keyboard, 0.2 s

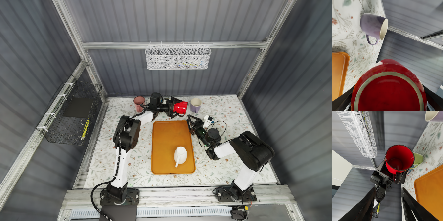R 135 711 507, -54 -8 84, 2 99 10, 50. L 84 732 620, 95 21 23, 12 -92 36, 86. Camera 901, -1 78 63, 100 1 0

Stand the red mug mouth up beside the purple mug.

L> d3 r10 i2 e1 l1 x41
